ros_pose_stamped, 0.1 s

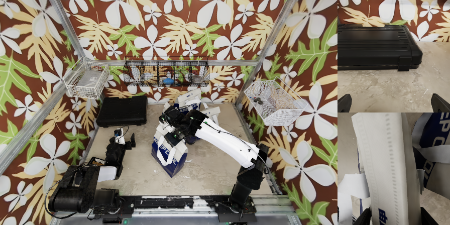R 255 7 240, 28 24 -93, 69 -72 3, 56. L 349 294 125, 98 0 -20, 1 -100 3, 94. Camera -97 26 839, 66 0 -75, -1 -100 -1
right_pose: {position: {x: 0.2554, y: 0.0067, z: 0.2403}, orientation: {x: -0.911, y: -0.368, z: -0.179, w: 0.057}}
right_gripper: {position: 0.0562}
left_pose: {position: {x: 0.3493, y: 0.2944, z: 0.1247}, orientation: {x: 0.775, y: 0.012, z: 0.632, w: 0.010}}
left_gripper: {position: 0.0942}

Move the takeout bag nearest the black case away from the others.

right_pose: {position: {x: 0.2529, y: 0.0099, z: 0.2447}, orientation: {x: -0.907, y: -0.373, z: -0.180, w: 0.072}}
right_gripper: {position: 0.0527}
left_pose: {position: {x: 0.3494, y: 0.2944, z: 0.1249}, orientation: {x: 0.775, y: 0.012, z: 0.632, w: 0.010}}
